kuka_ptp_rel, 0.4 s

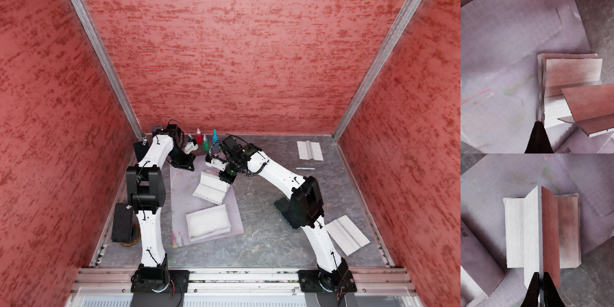R joints 43 132 124 -59 -13 -21, 375 85 115, 13 41 -90, 92 -39 -4, 3. L joints -1 126 112 -72 23 18, 439 228 95, 4 -39 -92, -36 -87 35, 0. Camera -118 62 891, 63 -1 -77, 0 -100 1

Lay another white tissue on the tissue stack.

R: PTP_REL {A1 -0.06, A2 0.30, A3 0.47, A4 -0.44, A5 -0.04, A6 -0.25}
R: GRIP(0.0)
